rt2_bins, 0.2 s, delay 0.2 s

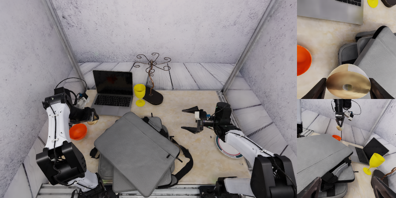R 291 -124 251, 16 98 -9, 93 -12 35, 80. L 309 365 225, 35 -31 -89, -4 -95 31, 64. Camera -128 63 876, 66 0 -75, 0 -100 1

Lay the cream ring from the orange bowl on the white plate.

0 126 136 130 135 145 135 15 127 108 130 107 127 125 104
